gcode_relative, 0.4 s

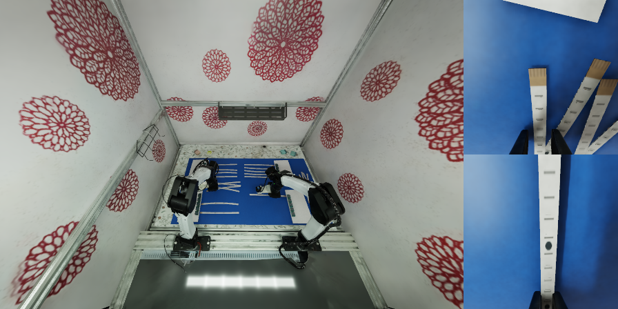R 276 -185 24, 1 1 -100, 100 -5 1, 8. L 325 206 17, 2 -11 -99, 98 20 0, 19. Camera -94 83 881, 65 0 -76, 0 -100 0

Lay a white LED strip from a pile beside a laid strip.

T1 G91 G1 X-0.9 Y-3.3 Z0.0 A0.0 B0.0 C0.0 S4.8
T2 G91 G1 X2.5 Y-0.4 Z4.6 A-0.1 B-0.3 C0.0 S4.1
